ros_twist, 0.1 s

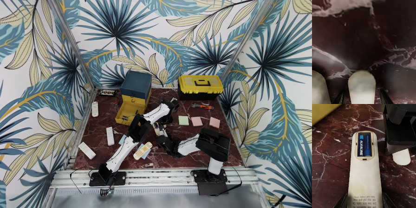R 262 -15 15, 75 25 -61, 33 -95 1, 43. L 359 -48 14, 2 2 -100, 33 -95 -2, 44. Camera -113 76 901, 60 -6 -80, -3 -100 5

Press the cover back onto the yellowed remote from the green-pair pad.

right_twist: {linear: {x: 0.000, y: 0.000, z: 0.000}, angular: {x: 0.00, y: 0.00, z: 0.00}}
right_gripper: {position: 0.000}
left_twist: {linear: {x: -0.008, y: -0.001, z: 0.018}, angular: {x: 0.00, y: 0.00, z: 0.00}}
left_gripper: {position: 0.044}
